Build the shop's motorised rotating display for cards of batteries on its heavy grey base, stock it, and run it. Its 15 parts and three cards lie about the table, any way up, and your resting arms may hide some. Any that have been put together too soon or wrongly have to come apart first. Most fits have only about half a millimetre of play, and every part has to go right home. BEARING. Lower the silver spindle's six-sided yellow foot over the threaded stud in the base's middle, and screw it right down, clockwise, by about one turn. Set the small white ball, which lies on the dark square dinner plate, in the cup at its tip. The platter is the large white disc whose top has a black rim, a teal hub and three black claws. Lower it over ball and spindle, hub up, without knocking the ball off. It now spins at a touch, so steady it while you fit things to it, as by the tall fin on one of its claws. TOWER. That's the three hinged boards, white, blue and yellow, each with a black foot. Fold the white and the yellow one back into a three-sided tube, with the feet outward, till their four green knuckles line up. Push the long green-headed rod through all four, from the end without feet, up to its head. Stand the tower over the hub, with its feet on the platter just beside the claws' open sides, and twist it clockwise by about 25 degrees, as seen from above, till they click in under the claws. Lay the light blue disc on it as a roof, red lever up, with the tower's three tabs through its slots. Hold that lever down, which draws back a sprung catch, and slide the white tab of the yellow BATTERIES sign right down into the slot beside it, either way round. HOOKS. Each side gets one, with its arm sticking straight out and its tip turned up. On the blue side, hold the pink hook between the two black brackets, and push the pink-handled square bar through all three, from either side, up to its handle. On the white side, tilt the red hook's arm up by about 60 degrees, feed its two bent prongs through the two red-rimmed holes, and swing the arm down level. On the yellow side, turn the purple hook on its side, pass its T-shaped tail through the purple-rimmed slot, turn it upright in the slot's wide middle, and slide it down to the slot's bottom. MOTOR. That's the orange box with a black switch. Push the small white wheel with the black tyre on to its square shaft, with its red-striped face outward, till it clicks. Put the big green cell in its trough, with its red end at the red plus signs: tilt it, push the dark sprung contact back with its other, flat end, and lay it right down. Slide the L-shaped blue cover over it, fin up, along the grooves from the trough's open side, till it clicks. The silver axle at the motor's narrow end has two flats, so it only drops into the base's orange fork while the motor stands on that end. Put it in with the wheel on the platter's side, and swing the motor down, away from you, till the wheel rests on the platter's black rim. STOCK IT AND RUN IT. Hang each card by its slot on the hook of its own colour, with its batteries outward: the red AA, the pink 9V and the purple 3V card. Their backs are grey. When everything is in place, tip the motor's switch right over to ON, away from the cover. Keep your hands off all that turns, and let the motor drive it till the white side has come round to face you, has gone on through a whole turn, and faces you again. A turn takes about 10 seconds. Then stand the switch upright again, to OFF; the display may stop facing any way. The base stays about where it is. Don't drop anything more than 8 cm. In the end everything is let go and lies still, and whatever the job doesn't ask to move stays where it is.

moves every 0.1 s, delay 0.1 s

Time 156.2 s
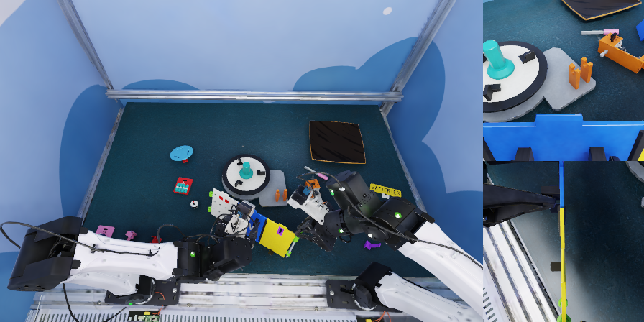C554 R533667314441579512552526582012 L503676328547545576584502446050

hold
R500501499500500500489
R500501499500500500489
R500501500500500500490
R500500500500499500490
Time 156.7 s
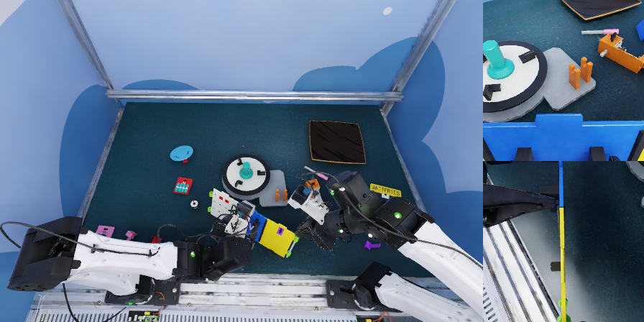C554 R533667314441579512552526581011 L503676328547545576584502446050

R500500500500499500490
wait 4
R500499500
R501497501500500500490
R501494501
R502490502
R502484503
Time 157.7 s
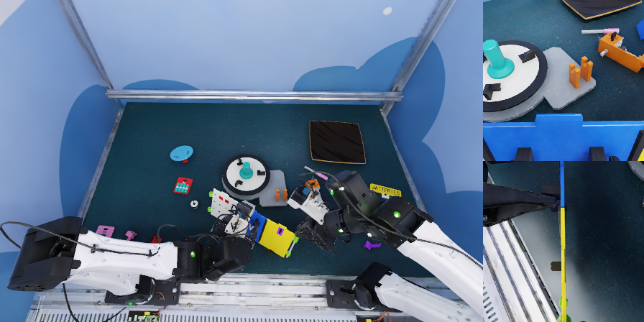C554 R533667314441580511551527582011 L503676328547545576584502446050

R503480504
R503475505
R503473505
R503470505
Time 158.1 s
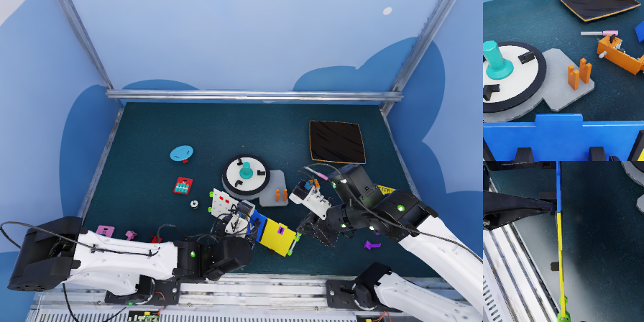C554 R534663316442580512552526581011 L503676328547545576585501447050

R503470504
R503469504
R503469503
R503469503
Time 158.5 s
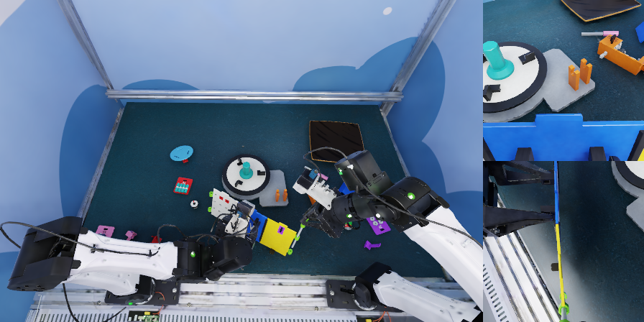C554 R535655318442580512553526581011 L503676328547545576585501447050

R503469502
R502471502
R502474501
R502478500
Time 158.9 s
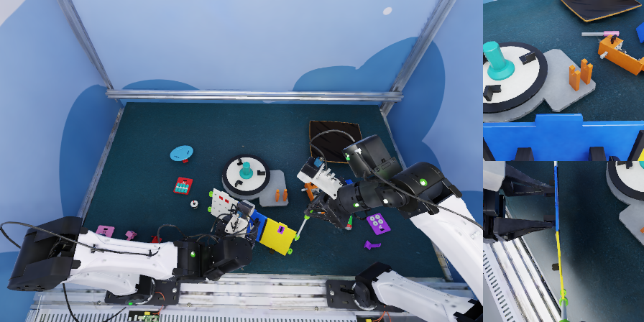C554 R536647320442580512553526581011 L503676328547545576585501447050

R501481499
R501483499
R501484499
R501485499
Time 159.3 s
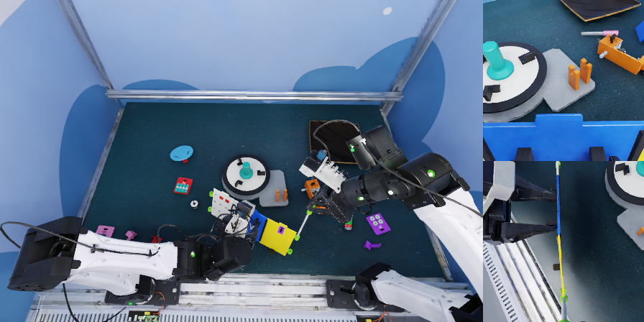C554 R537642321442580512552526581011 L503676328547545576584501446050

R501487498
R501488498
R501489498
R500490498
